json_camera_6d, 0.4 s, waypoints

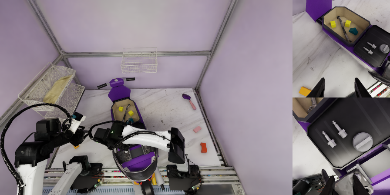R -134 260 688, -3 41 91, 95 30 -10, 29. L -323 176 640, 37 -3 93, 87 38 -33, 41. Camera 869, -1 -65 -76
{"right": {"position": [-0.134, 0.260, 0.688], "rotation": [0.315, -0.860, 0.402, 0.949, 0.300, -0.100], "gripper": 0.029}, "left": {"position": [-0.323, 0.176, 0.640], "rotation": [0.339, -0.926, -0.167, 0.866, 0.376, -0.330], "gripper": 0.041}}

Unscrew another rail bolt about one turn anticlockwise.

{"right": {"position": [-0.119, 0.300, 0.681], "rotation": [0.589, -0.617, 0.522, 0.808, 0.436, -0.397], "gripper": 0.029}, "left": {"position": [-0.323, 0.175, 0.640], "rotation": [0.340, -0.926, -0.167, 0.865, 0.377, -0.332], "gripper": 0.041}}
